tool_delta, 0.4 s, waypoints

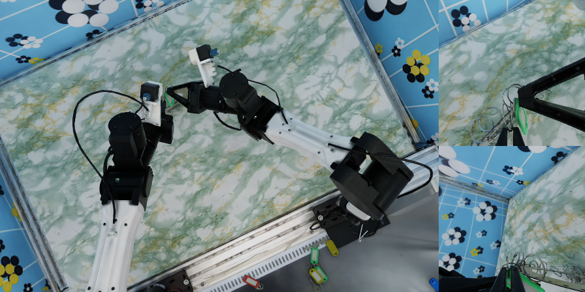R -114 658 162, -95 22 20, 28 90 33, 3. L -142 667 129, 17 63 76, 97 1 -23, 4. Camera 815, 0 100 4, 100 0 0

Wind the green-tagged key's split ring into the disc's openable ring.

R499496502497493532497 L500499499514528500496
